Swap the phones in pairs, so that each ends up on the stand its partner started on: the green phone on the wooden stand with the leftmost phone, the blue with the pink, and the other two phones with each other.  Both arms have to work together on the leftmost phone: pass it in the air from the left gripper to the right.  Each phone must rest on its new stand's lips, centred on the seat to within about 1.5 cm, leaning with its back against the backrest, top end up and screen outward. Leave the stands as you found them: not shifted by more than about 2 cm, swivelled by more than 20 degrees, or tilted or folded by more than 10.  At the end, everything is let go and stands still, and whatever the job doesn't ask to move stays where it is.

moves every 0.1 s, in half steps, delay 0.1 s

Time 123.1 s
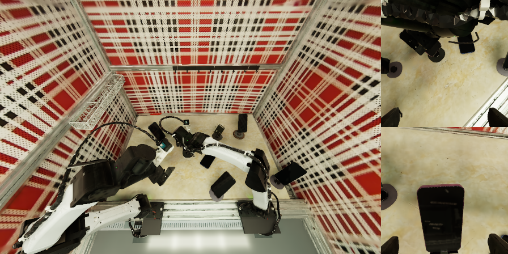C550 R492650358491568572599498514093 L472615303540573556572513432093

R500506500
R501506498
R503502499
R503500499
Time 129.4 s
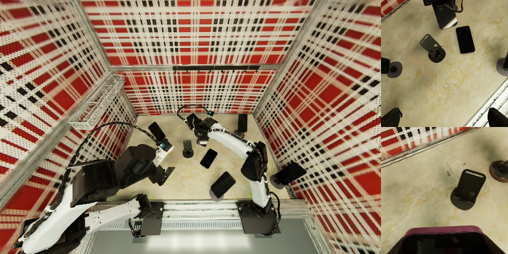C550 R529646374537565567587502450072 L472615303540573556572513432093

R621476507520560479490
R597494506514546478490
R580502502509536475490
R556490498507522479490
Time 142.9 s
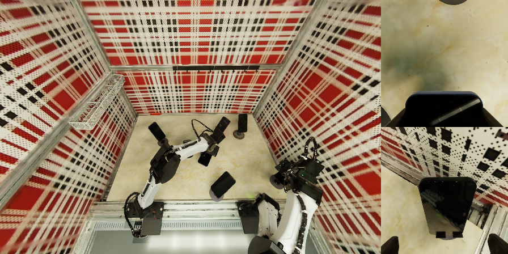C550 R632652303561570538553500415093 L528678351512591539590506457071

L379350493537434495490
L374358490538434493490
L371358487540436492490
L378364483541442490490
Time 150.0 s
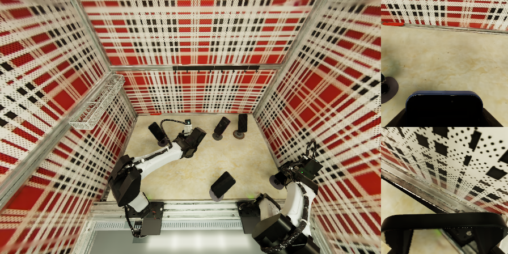C550 R642661307559572536551501414071 L492648363486553584599503514071

R407442564508480540490 L485508558528494499490
R378474578501474555490 L490520549520494497490
R370490580497476562490 L495530540515494497490
R364498587490480562490 L499532524511496497490
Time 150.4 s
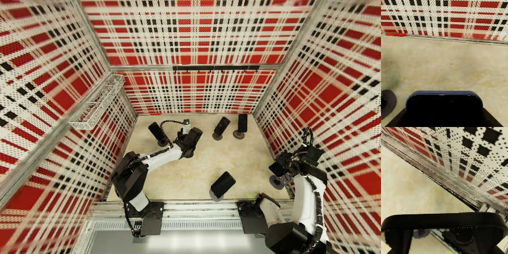C550 R627653320537582543562513422071 L490653371484545588599503517071

R362500590485484562490 L503534508511496497490
R357510592478488559490 L502530496509496496490
R354518588476492555490 L504526493509496496490
R351530577469494549490 L501522494509496496490
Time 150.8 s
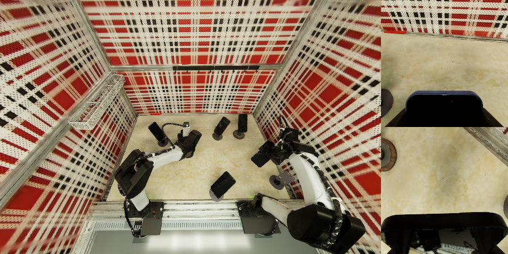C550 R608656334511592536566521428071 L489658371483544588599504517071

R348536569466496543490 L505520494509496496490
R343542553463498537490 L506512497507496495490
R341546541458500532490 L506506501507496495490
R339552519457500527490 L504504502506496497490
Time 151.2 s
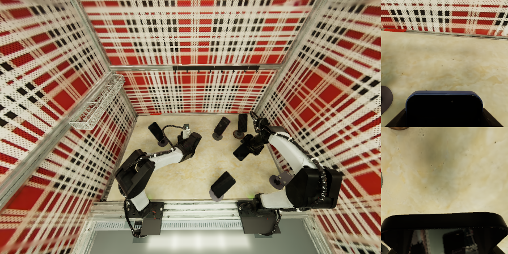C550 R584665346492598519567519428071 L489660369483543589599504517071

R341556507455502521490 L504504502506496497490
R344562488454502514490 L504506502506496497490
R348564476453502512490 L504506502506496497490
R382574467461502506490 L502506501505496496490
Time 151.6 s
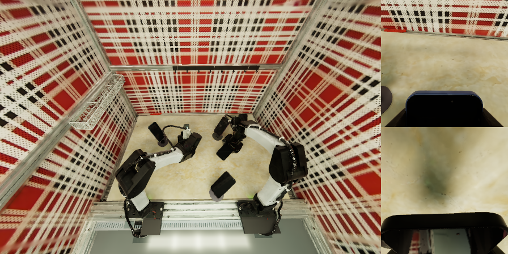C550 R559677350484599499568510428071 L489660369483542589598503517071

R416582462464504504490
R456574468474506502490 L498504499501498498523
R480566478483504502490 L500504500500500500523
R492548477487504502490 L500506500500500500520
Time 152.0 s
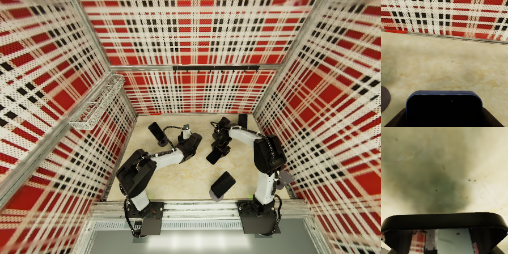C550 R546690347483598486569502427071 L489660370482540590598501519082

R496536478487502502490 L499510497
R495522479487500502490 L500498479
R496514478486500501490 L501482464497500501500
R495510475486500501490 L514468435500504500500
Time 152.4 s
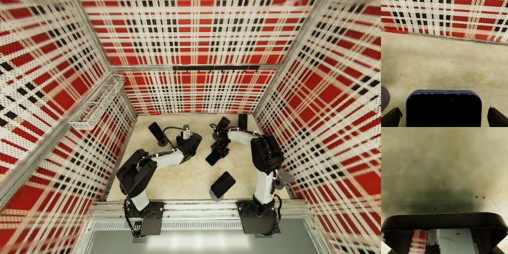C550 R546695348483598487568502427071 L490660369482540590598501519093

R497506471486500501490 L522454412503508499500
R499506472484500501490 L544456390508522497500
R500506470484500501490 L563472380510534498500
R501504473485500499523 L569490369512542499500
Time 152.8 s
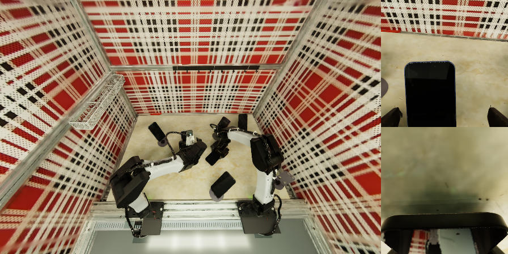C550 R545696347482597486568502426071 L497657354491538592600499510093

R500502479489500499523 L572494368513548498500
R500498487494500499521 L563486364516552495500
R500500496 L557478363518552491500
R499478502 L549480361520554488500
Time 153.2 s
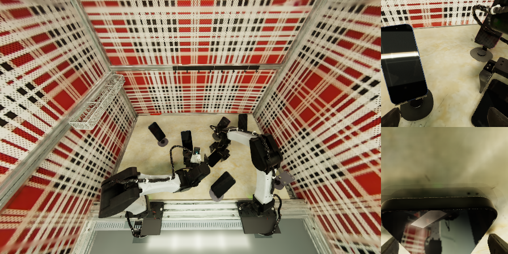C550 R546696344482596481567498426093 L508661330517535592598501481093

R498454508504500500500 L546484361518556487500
R499428511506500501500 L539496365518556487500
R501410512506498501500 L539500367516556486500
R505414507 L538500373516556483500
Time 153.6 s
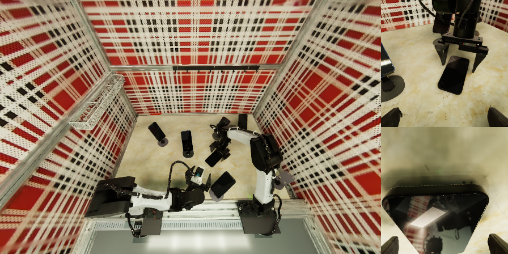C550 R545691344482596479567496426093 L515665303550527582585501448093

R509424505504500500500 L540500376515558481500
R509448500 L541502397514552482500
R507466499 L543500410511546483500
R507474504 L541490436508536484500
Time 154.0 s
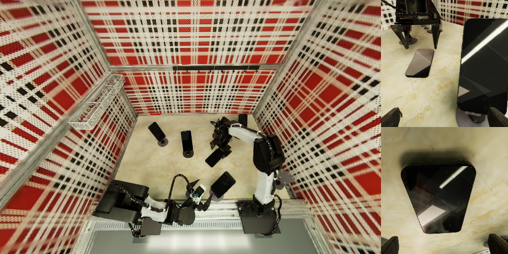C550 R545685344483596478567496426093 L518670287568522570571503430093

R505478507506498501500 L535486451506528485500
R503478511508498502500 L525482470504520488500
R502478513510498503500 L517482480503514490500
R502480513510498503500 L512484486503510495500
